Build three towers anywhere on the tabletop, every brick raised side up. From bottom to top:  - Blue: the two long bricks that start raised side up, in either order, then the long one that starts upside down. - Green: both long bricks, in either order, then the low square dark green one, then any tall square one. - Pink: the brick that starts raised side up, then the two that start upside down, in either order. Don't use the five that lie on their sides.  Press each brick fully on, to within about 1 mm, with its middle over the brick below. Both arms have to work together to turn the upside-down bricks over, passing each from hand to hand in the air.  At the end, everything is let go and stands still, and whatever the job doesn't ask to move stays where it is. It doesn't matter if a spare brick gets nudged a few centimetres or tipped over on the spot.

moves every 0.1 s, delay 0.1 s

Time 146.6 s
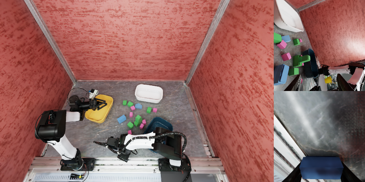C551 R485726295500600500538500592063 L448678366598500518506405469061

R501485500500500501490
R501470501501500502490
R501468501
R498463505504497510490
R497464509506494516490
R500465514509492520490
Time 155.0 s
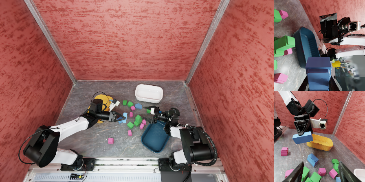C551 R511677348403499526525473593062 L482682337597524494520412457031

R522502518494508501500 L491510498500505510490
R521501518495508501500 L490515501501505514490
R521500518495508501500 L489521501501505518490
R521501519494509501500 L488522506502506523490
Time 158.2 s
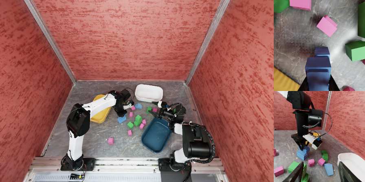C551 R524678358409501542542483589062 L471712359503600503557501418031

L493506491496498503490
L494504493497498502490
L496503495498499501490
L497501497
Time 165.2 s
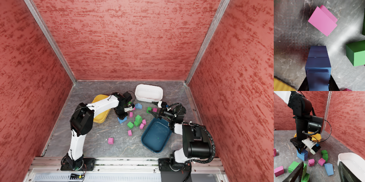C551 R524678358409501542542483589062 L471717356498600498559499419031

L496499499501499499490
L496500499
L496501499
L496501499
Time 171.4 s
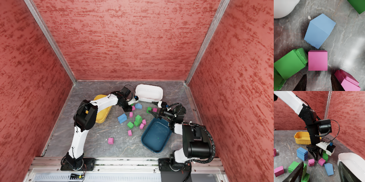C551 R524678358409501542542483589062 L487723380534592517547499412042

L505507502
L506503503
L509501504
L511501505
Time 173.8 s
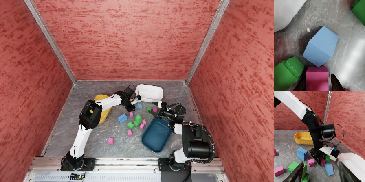C551 R524678358409501542542483589062 L493726383535592518547499411042

hold
L500499501501500500460
L500499501501500500460
L500499501500500500470
L501499501500500499470
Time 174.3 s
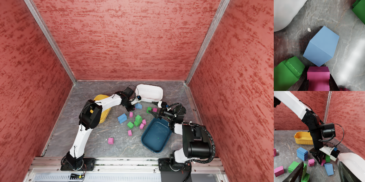C551 R524678358409501542542483589062 L493726383535592518547499412031

L501499501500500499470
L501485500
L501470500499500498490
L501469500
L502468497494498492490
L502470491489497486490
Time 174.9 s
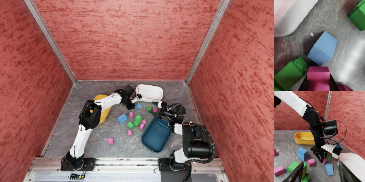C551 R524678358409501542542483589062 L494721384536592518547498412031

L503467489485496481490
L504461490484495478490
L508455489484495476490
L512451488485495474490
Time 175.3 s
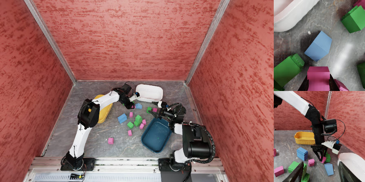C551 R524678358409501542542483589062 L493719382546588507551480416031

L514448486485495474490
L514449485485495473490
L513453484484495473490
L512457484484496473490
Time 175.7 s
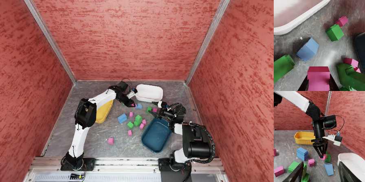C551 R524678358409501542542483589062 L496709379565576497550454427031

L512456485485496473490
L512455486485496473490
L513451486486496472490
L513449487487496472490
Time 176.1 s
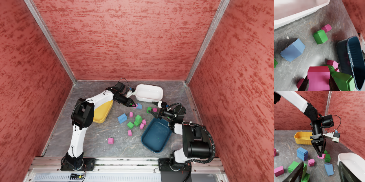C551 R524678358409501542542483589062 L498705376578562491545435439031

L512449488487496472490
L511448489487496472490
L510448491488496472490
L509448491490497473490
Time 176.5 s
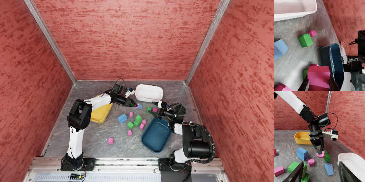C551 R524678358409501542542483589062 L502698372591541489533416458031

L509449492492498474490
L508448492493498475490
R496500502501499500500 L508449492495499476490
R491500504 L507449491495499477490
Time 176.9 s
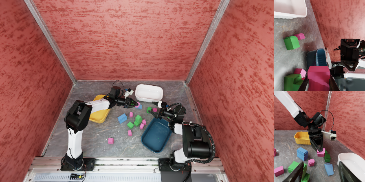C551 R524678358409501542542483589062 L503694371597524492521406472031

R488500506 L507449489496499477490
R486500508502499500500 L508452486496499478490
R488498510 L512459483496499480490
R489497511 L515467484496498482490
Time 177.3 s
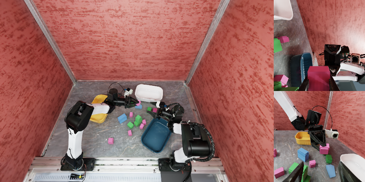C551 R521679359409501541540483590062 L506684369600506495505402482031

R487496512 L511478489498498487490
R485497513 L505487494500498492490
R482498514 L499491499501498495490
R482499515 L498493500502498496490
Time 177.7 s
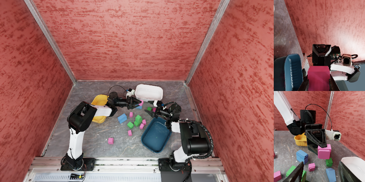C551 R516678361408500540539482590062 L510679366600495494495401487031

R485499513 L498496500502499497490
R488499513 L498497499503499498490
R489499512 L498500499
R489499511
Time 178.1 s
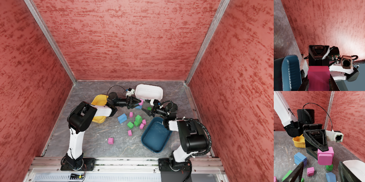C551 R512678363408500540539481590062 L509677366600493495493401486031

R490500510
R492502509
R492502509
R491502509
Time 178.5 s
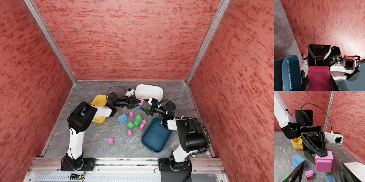C551 R509678364409500541540481590062 L509677365600493495492401485031

R491501508
R494502507
R496502506
R497502506
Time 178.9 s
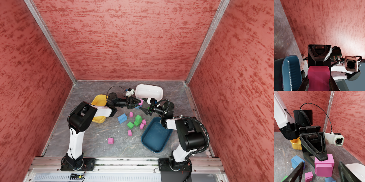C551 R508678365409500541540481590062 L509677365600493495492402484031

R497502506
R497502505
R498502504
R499501502
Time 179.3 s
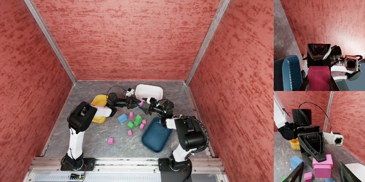C551 R507678366409500541540481589062 L509677365600493495492402484031

hold
hold
hold
hold
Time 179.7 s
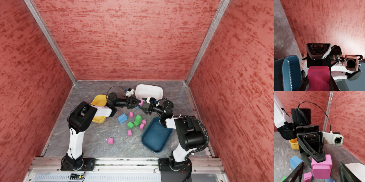C551 R507678367409500541541481589062 L509677365600493495492402484031

R500500500500500500460
R500500500500500500460
R500500500500500500460
R499500499500500500470
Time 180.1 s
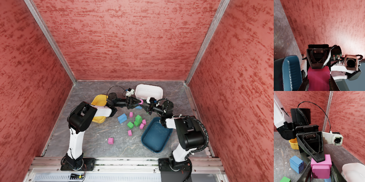C551 R507678367409500542541481589031 L509677365600493495492402484031

R499500499500500500470
R499500499500500500470
L500500500499500500522
L500500500499500500522
L500500500499500500519
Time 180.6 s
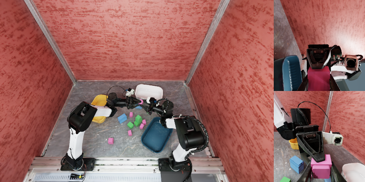C551 R507678367409500541541481589031 L509677365600493495492402484042

hold
R502500501
hold
R509501493499500498490 L486500507500499500500
R515503485499499496490 L473499513500498500500
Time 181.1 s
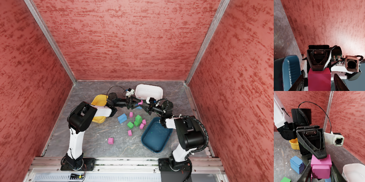C551 R507679367409501541540481590031 L509678365600493495492401485051

R516502484499499496490 L472499512
R505504482498498494490 L466495511502496499500
R494509481496497491490 L465491506504495498500
R489513479495496489490 L464488504505494498500
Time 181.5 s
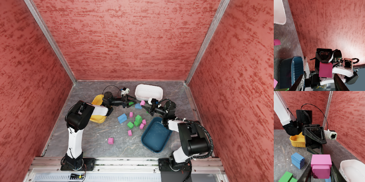C551 R510678364410504543541479589031 L500681372600495503495401490051

R485516479494497487490 L460479505507493497500
R483519480493498485490 L457473506509492497500
R484519483493498484490 L460473504510493497500
R483516484494499483490 L460476503509493498500
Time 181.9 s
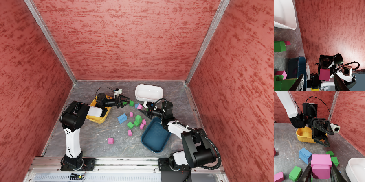C551 R504682356409519538534479592031 L485682376599496515497400491051

R482515484494499482490 L460479503508493498500
R482515483494499482490 L461481503508493498500
R482515483494499481490 L460481504508493499500
R483515483494500481490 L459481504508493499500
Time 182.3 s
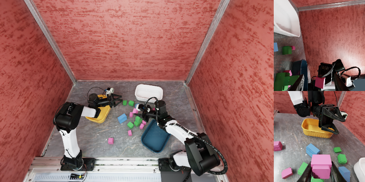C551 R497685351412534534528478594031 L473682378597495524498401490051

R484514484494500482490 L461480502508493499500
R485513484494500482490 L461480503508493499500
R484512484495500481490 L461481503508493500500
R484512485495500482490 L462482503508493500500
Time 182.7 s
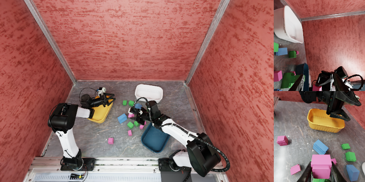C551 R489689345420553529520479596031 L458681382593495535499401489051

R484516484494500481490 L461483503507493500500
R485518484493500481490 L461483502507493500500
R485516485493500482490 L463483502507493501500
R485514484494500482490 L462483502507493501500
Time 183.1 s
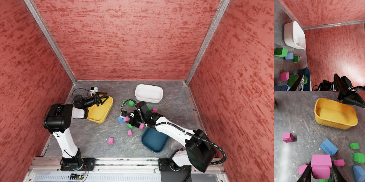C551 R483692340429567524514480597031 L446681385589494545499401489051

R484514484494501481490 L461483503507493501500
R485513484493501482490 L463484503507493501500
R485514484493502482490 L462485504506493502500
R487515483492502481490 L462486505506493502500
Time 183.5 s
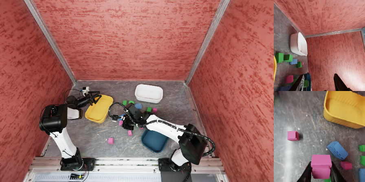C551 R475696334443580518506482598031 L430680388583494555501401488051

R487514482493502482490 L463487505506493502500
R485514480492502481490 L461487507505493502500
R485515479492502479490 L461487508505492502500
R489514481492502481490 L468489507505494502500
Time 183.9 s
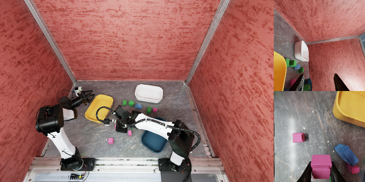C551 R468699329456589514501485599031 L419679390578493563502401487051

R489516478492502479490 L472493507503495502500
R490518476491502477490 L477495507503496502500
R493514481493502481490 L483496505502498502500
R498517480492501481490 L490497503
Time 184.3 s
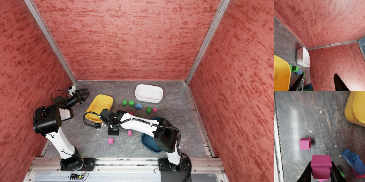C551 R459702324472596509497490599031 L409677392573493568504401485051

R505517481493502481490 L497498502
R501515484493502482490 L499497502
R502515485494502483490 L499497502
R507515485494502486490 L499498501
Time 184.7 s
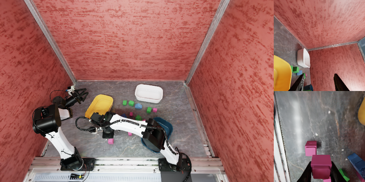C551 R454706320485599505495494600031 L408677393572493569504401485051

R511514488495502489490
R513513491496502491490
R509512493497502493490
R507513493497502494490
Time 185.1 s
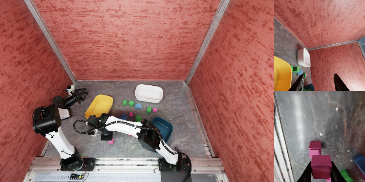C551 R455709318493600503494497600031 L408677393573493568505401484051

R506514492497502494490
R506512493497502494490
R506510494497502495490
R506507495497502496490
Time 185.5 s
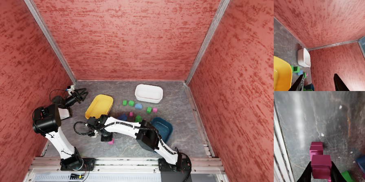C551 R455712317495600502494498600031 L408677393573493568506401484051

R506504495498502496490
R506504495498502497490
R506504496498502497490
R505504496498501497490
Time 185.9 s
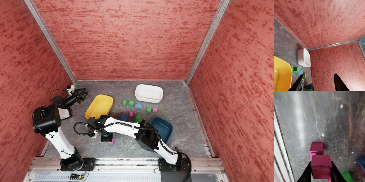C551 R455712317496600502495498600031 L408677393573493568506401484051

R505504496498501497490
R504503497498500498490
R502502498
hold
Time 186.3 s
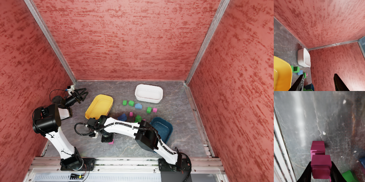C551 R456713316498600501496499600031 L408677393573493568506401484051

hold
hold
hold
hold
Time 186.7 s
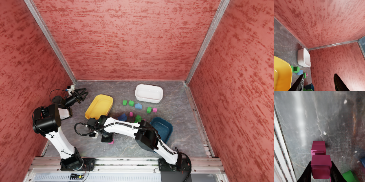C551 R456713316498600500496500600031 L408677393573493568506401484051

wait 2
R501500498
R501500496500499499490
R501500497
R500500497
R500501498
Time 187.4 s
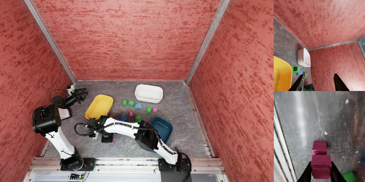C551 R456713315498600500496500600031 L408677393573493568506401484051

R501502499
R501504499500500498490
R501505499
R501507499
R501506499500500498490
R501505499
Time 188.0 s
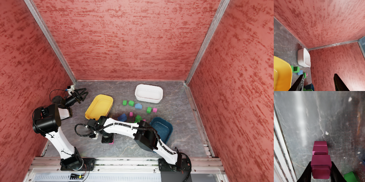C551 R456715315500600499496501600031 L408677393573493568506401484051

R501506499500500498490
R501508499
R502510499499500497490
R501508499
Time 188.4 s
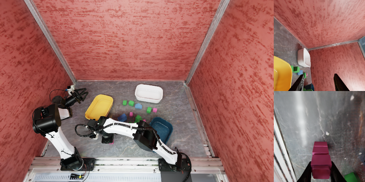C551 R457716315501600499496501600031 L408677393573493568506401484051

R501507499
R501507499
R501507499
R501507499
R501507499
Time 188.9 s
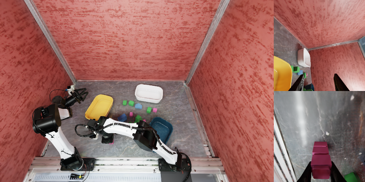C551 R456716315501600499496501600031 L408677393573493568506401484051

R501507499
R501507499
R501507499
R501515494498500498490
R500524489495500498490
R500527488495494498490
R501529486494489497490
R501530486494495497490
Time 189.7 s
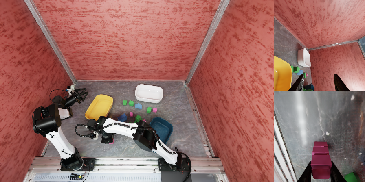C551 R456716314501600498494502600031 L408677393573493568506401484051

R501529488495503497490
R502525489496510497490
R502525489496515496490
R502526489496507497490
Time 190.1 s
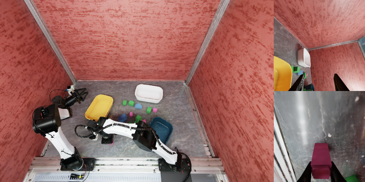C551 R456717314501600498496502600031 L408677393573493568506401484051

R503526490495497497490
R503526490495489497490
R503527490495484497490
R503527490495491497490
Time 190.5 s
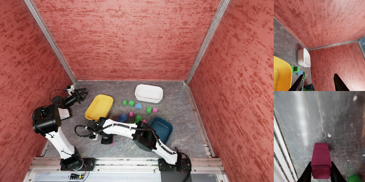C551 R456717313501600498497502600031 L408677393573493568506401484051

R503527490496500496490
R508531492496503494490
R514535495497503491490
R516536496498503489490
